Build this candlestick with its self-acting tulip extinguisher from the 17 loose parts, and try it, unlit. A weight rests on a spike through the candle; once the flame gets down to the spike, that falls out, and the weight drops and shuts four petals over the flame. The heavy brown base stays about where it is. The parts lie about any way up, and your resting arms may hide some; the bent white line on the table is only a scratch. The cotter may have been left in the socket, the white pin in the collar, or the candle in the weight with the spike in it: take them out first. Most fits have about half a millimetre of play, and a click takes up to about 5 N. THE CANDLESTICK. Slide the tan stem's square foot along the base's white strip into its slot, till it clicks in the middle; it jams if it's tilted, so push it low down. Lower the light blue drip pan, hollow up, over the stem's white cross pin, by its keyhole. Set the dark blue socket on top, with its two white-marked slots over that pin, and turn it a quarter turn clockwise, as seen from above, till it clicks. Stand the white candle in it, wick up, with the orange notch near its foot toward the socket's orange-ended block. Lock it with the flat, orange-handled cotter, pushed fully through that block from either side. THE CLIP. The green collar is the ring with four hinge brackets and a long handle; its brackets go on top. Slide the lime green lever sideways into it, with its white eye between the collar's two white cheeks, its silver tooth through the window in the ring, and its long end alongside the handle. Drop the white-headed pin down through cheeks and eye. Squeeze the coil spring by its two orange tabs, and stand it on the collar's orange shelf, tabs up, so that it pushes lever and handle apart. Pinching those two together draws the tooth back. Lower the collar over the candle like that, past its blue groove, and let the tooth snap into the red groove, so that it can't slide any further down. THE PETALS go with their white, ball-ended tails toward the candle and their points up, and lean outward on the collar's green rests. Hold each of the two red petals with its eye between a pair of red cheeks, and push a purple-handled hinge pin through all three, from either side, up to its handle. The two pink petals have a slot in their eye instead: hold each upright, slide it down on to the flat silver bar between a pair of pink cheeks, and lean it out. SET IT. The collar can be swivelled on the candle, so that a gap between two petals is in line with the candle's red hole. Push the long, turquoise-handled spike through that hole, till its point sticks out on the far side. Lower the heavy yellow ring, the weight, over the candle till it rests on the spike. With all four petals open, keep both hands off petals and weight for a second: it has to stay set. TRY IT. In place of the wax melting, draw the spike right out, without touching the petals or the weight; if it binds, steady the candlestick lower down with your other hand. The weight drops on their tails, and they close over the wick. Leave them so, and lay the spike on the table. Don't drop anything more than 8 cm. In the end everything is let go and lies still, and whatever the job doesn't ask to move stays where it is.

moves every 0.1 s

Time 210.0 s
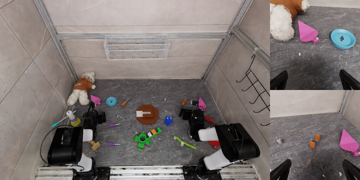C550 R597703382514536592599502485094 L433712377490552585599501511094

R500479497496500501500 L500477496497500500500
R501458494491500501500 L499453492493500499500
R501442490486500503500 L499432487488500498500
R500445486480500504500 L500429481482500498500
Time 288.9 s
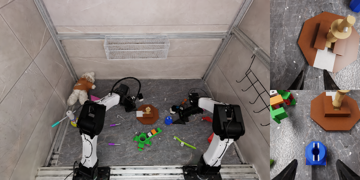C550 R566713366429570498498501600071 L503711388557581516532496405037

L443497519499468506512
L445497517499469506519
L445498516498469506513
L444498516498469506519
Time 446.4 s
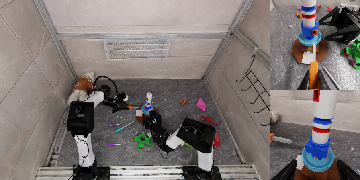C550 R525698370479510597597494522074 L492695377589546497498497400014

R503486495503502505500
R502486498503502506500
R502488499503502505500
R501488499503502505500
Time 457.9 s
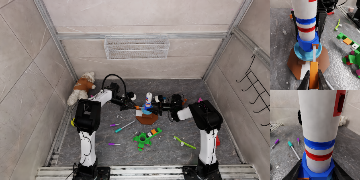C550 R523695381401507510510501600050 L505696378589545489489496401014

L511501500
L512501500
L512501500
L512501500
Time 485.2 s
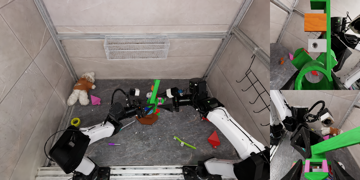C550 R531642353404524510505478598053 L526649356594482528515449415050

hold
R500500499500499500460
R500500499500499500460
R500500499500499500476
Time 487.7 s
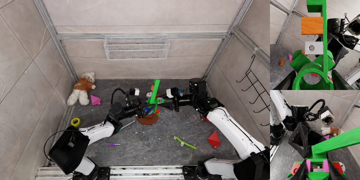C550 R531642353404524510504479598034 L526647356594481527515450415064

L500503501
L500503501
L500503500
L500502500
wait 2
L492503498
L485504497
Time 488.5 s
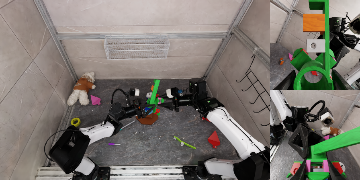C550 R531642353404524510504479598034 L526649356595482528515449415064

L476505493
L469499490
L463498490503502499500
L460500492503504500500
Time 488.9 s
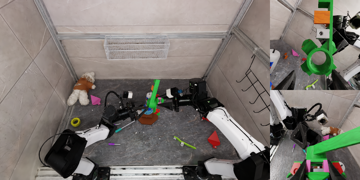C550 R531642353404525510505479598034 L516654355594484529517447417064

L464502494502506501500
R502507498503497495490 L465505492502508501500
R503514496506495490490 L465506490502510501500
R504517495507494488490 L467507491502510502500
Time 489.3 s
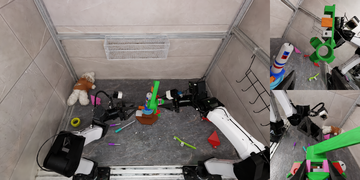C550 R531643352404527509502477597034 L504656356595485527515447417064

R505522496509493484490 L472508492501510502500
R506529495510492481490 L476509491500511502500
R506534494511490478490 L486506491501509502500
R508536492511490476490 L493502491501506501500
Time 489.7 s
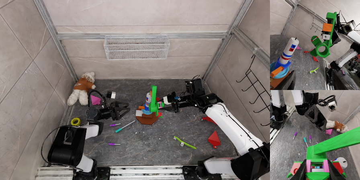C550 R532650351410542506489465593034 L494660356597487521511446416064

R509537491512490475490 L500498491502504501500
R510536491512490475490 L501498494
R511535492512489475490 L501498496
R511535494512489475490 L501498497
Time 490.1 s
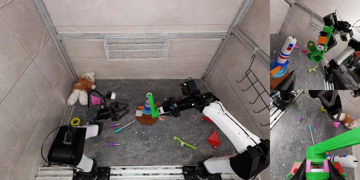C550 R534660348421561504472458586034 L494660355598487518509447416064

R512534495512490475490 L500498498
R512534494512490475490 L500498498
R512535494512490475490 L500498499
R514537494512491475490
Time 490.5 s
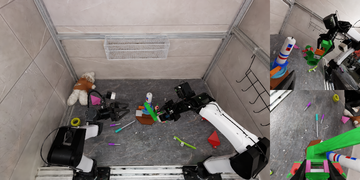C550 R535668346435575507454453575034 L494659354598487518509448415064

R515539493511491474490
R516538494512491474490
R516533495513491475490
R516532496514491475490
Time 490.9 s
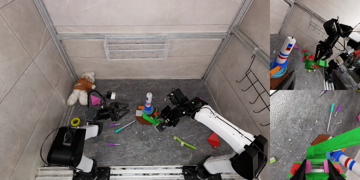C550 R536678343450586509438458566034 L494659355598487518509447416064

R516530497514492475490
R516528499515492476490
R516528500515492476490
R517528500516492476490
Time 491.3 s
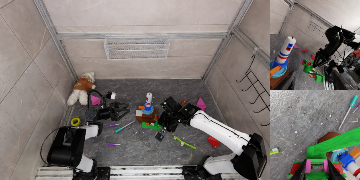C550 R539689340471594518422466552034 L494659355598487518509447416064

R517527501516491475490
R517526501516491475490
R516525503517492475490
R517526503517492475490
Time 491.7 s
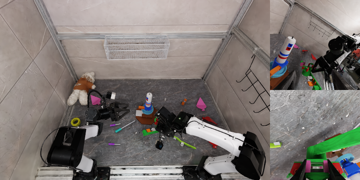C550 R541696338485595528412475540034 L494659355598487518509447416064

R517527503516492474490
R517527504515493474490
R515519505512495479490
R514516506510497484490
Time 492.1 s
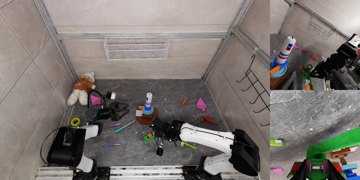C550 R543705336501592540405488529034 L494659355598487518509447416064

R513513507508499487490
R512515505506499488490
R511515503504499488490
R512514502504499489490
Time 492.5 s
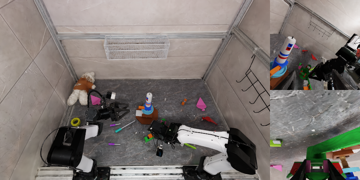C550 R543708337505590544404491528034 L494659355598487518509447416064

R511512502504499490490
R512512502503499490490
R512512502503499490490
R512510502503499490490
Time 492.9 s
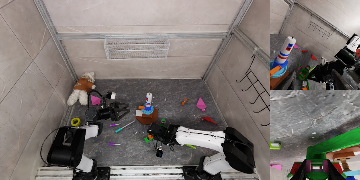C550 R543711337506588546404493526034 L494659355598487518509447416064

R511507501502499491490
R511505502502499491490
R511504502501500492490
R512504501501500491490
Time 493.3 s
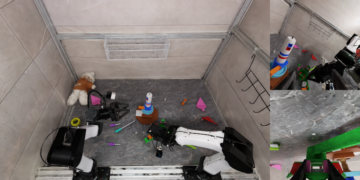C550 R543712338507588547404493526034 L494659355598487518509447416064

R512504501501500491490
R511503500500499492490
R509501500500499494490
R506500499500499496490
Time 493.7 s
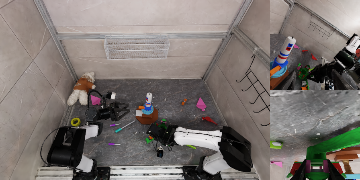C550 R545713338511587548403498526034 L494659355598487518509447416064

R504500499
hold
hold
hold
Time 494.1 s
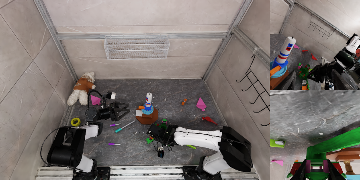C550 R546713338513587548403500525034 L494659355598487518509447416064

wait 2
R499504500
R500507499
R499507499
R499508500
R497507502500501502490
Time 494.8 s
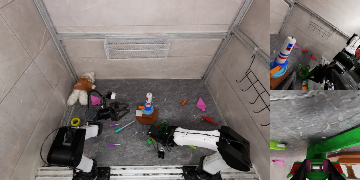C550 R547715337514587548403502525034 L494659355598487518509447416064

R497507502
R497505502
R497503501
R498502501
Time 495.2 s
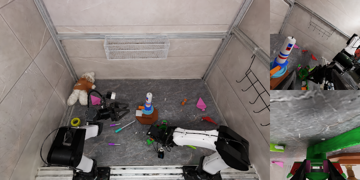C550 R547716337514587548403502525034 L494659355598487518509447416064

R499502501
R499502501
R499502501
R499502501
hold
